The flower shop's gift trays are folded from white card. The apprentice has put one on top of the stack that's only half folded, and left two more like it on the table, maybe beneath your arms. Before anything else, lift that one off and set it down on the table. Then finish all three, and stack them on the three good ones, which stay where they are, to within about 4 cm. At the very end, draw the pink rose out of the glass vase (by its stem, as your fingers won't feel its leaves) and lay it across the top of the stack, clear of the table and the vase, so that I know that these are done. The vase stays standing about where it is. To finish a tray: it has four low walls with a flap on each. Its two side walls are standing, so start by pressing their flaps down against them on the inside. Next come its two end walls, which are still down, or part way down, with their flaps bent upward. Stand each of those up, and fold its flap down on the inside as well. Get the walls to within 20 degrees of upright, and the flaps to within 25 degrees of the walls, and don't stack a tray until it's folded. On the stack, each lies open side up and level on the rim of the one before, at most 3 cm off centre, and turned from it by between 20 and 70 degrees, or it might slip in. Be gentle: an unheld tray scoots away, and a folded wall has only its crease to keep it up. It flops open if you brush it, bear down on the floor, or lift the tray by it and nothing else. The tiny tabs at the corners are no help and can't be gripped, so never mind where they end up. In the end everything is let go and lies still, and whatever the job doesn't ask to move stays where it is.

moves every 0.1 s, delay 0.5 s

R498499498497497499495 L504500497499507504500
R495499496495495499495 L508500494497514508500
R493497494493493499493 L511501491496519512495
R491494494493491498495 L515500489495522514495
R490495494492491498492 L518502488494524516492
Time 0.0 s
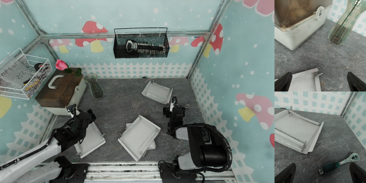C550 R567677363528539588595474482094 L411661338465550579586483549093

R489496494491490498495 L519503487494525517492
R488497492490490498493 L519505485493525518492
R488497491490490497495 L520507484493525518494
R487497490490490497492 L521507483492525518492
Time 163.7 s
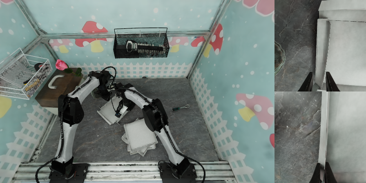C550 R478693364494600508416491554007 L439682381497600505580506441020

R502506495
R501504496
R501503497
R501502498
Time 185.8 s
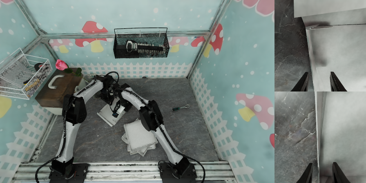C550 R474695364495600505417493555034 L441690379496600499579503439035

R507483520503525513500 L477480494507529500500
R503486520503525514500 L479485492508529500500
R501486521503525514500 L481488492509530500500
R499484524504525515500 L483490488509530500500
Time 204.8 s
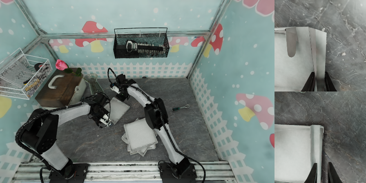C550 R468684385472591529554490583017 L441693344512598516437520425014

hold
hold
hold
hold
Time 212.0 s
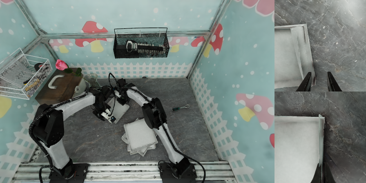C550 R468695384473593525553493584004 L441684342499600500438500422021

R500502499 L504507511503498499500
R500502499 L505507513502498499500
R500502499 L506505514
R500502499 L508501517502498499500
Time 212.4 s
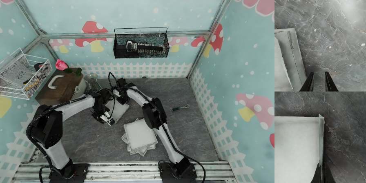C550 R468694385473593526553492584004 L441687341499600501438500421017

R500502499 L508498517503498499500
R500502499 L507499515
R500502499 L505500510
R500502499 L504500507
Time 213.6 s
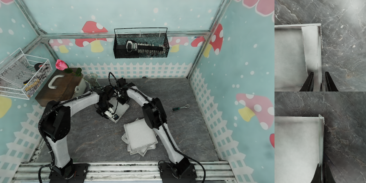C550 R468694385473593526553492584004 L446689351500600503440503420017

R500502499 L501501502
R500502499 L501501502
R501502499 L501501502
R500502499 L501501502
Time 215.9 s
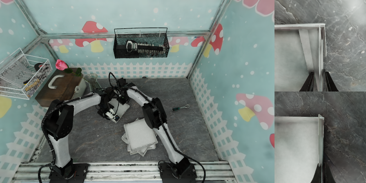C550 R468694385473593526554492584004 L446694351500600504441503420017

L500499499499500500495
L500499500500500499495
R498500498
R498500498
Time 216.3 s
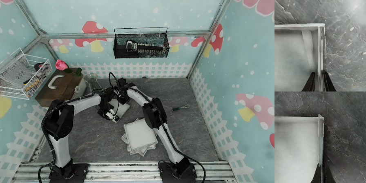C550 R468694385473593526554492584004 L446695351500600504441503420010

R498500498
R498500499 L501497500500502499506
R497499499 L501494499
R497498499 L501494499
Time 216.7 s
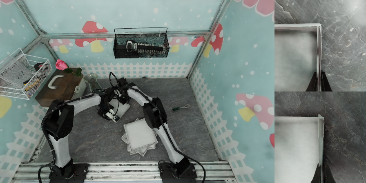C550 R469694385473593526555492583004 L446695351500600503442503418004

R497498499 L501494500
R497498499 L501494500
R497498499 L501494500
R498498499 L501494500
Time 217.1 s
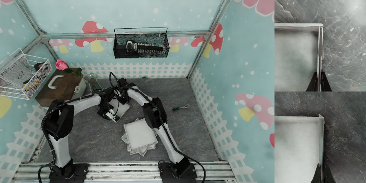C550 R469695385474593525554493584004 L445695351500600503442502418004

R498498500 L501494500
R498498500 L501494500
R499498500 L502494500
L502494501
L502495501
R500498502 L503495501
R500498502 L503495502
R500498502 L503496502
R500498502 L503497502
R499498502 L503498502
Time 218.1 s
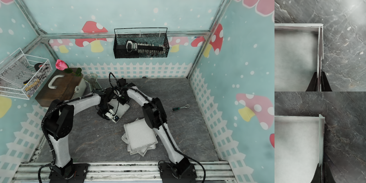C550 R469695384474593525554493584004 L445695350499600502442501419004

R500498502 L503499502
R500498502 L503499502
R499498502 L503500502
R499498502 L502500502
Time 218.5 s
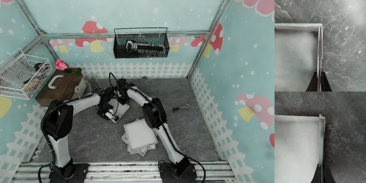C550 R469695384474593525554493584004 L445694350500600502442502419004

R499498502 L502500502
R499498502 L502500502
R499499501 L502500502
L502500501
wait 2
R501486498 L503486498
R504472496 L504472495
R507454492 L507455491
R510438488 L509445487
R512431482 L512441481
R513432477 L514441476497498502500
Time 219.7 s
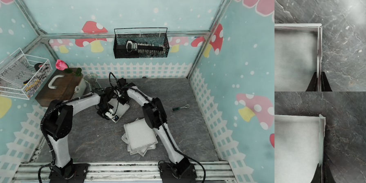C550 R469694385474593525554492584004 L445693351500600503441502419004

R517448468 L518456467495498502500
R521463463 L522471461495498502500
R521477462497499500500 L522483461495498502500
R522488463 L524491462495497502500
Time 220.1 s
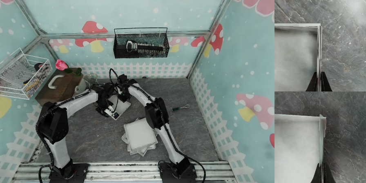C550 R472680384474593527555491583004 L448677350502600507440506420004

R523495465 L525495464497496502500
R523499466 L525497465498496502500
R524498466 L525498466499496502500
R523498466 L525501467499495502500
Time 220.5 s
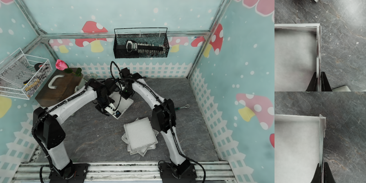C550 R480664374475593527555491583004 L456663340501600505438505421004

R523500467 L524503468499495502500
R523501467 L525504469500495502500
R524503467 L525505469500495502500
R523504468 L524505470500495502500
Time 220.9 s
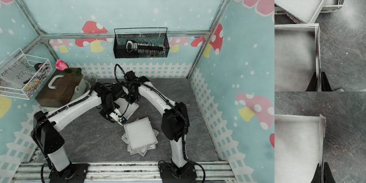C550 R488662364476593526554491583004 L464660330501600504438503422004

R524504468 L525506470500495502500
R525504468 L526507471500495502500
R525505469 L526508472500494502500
R524505470 L526511473500494503500
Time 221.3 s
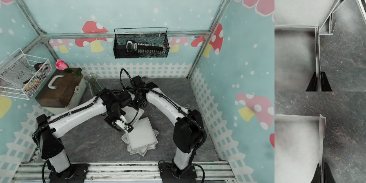C550 R497662353476593527555490583004 L473660319501600503437503422004

R523506473 L525513476499494503500
R519507477 L522514481499494504500
R516509481 L518515485500494503500
R512511484 L514517488500494503500
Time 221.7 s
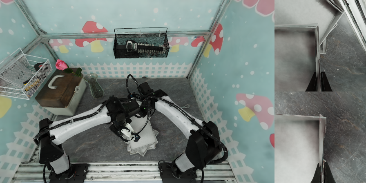C550 R507662340475593526555492583004 L482659307502600504437505423004

R510512486 L512518491500494503500
R510512490 L511518494500494503500
R508511493 L510518497500495503500
R506512495 L507518500500495503500
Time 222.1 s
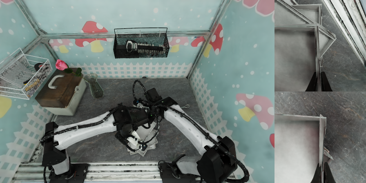C550 R512663334474593527555491583004 L488660300502600504437504422004

R504513497 L505520502500495503500
R503513498 L504520503500495503500
R503514498 L503522504501496503500
R503515498 L503524504501496503500
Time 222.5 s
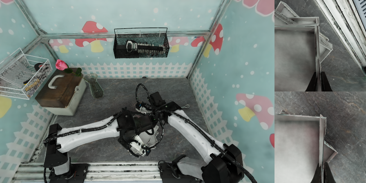C550 R515665330473593527554492584004 L491661296502600504438504422004

R503513498 L503522504501496503500
R503510498 L503519504501496503500
R503508498 L502517504501496503500
R503508498 L502517504501496503500
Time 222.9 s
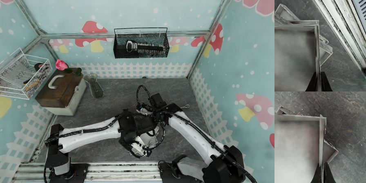C550 R515666330473592527554491584004 L491663295501600503438503421004

R503508498 L502517504501496503500
R503506498 L502517504501496503500
R502504498 L501515504501497503500
R501502497 L500511504501497503500
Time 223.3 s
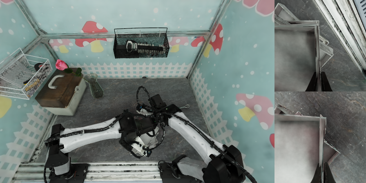C550 R515668330473592527553491584004 L491664295501600503438503421004

R501502497 L499506504502498502500
R501502496 L499502504
R501502496 L498500504
R501502496 L498499504
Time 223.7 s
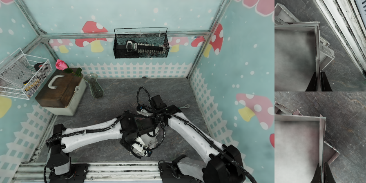C550 R515669330473592528553491584004 L492667295500600503439502420004

R501502496 L498499504
R501502497 L498499503
R501502497 L498499503
R501502497 L499499503
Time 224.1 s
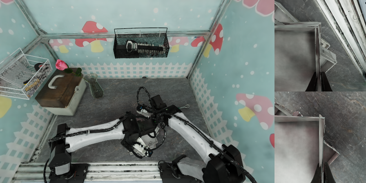C550 R515669330473592528553491584004 L492668295499600502440502420004

R501502497 L499498502
R501502497 L499498502
R501502497 L500498502
R501501498 L500498502
R500501498 L500498501
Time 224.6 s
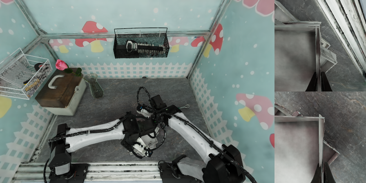C550 R515669330473592528554491584004 L492669296499600503440502420004

R500501498 L500498502
L500498501
L500498501
L500498501
R500501499499499499526 L500498501500500499526
R500501499499499499526 L500498501500500499526
R501500501501500499517 L499498499499500500516
R502498508504501499500 L494499494497500502500
R503498509504501499500 L494499493496500502500
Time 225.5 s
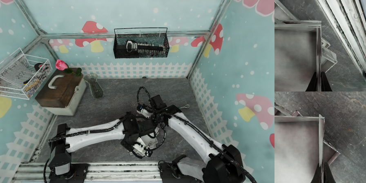C550 R515669329473592526554492584008 L492669296499600504440503420009

R503498509504501499500 L494499493496500502500
R502488509504502499500 L494489494496500502500
R502478507503501499500 L495479495497500502500
R501467506503501499500 L498469496499500498500
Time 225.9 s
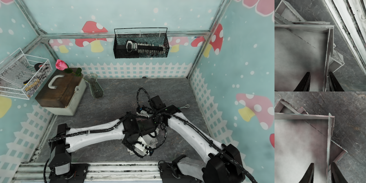C550 R515670327472593522553496585029 L494669298502600507441507420029

R501461505 L497467496500500496500
R505473502501503499500 L489478501502495492500
R510486499499505498500 L484485506504491487500
R514495499498506498500 L481492512506487483505
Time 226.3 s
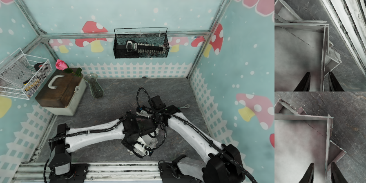C550 R515669328472593524553494585029 L493666297501600506441505420029

R515495501499507499500 L485495520508483479505
R516493504500508500500 L490496527509482477505
R516492504501508500500 L491496530510481476500
R517491504501507500500 L490494533511481476500
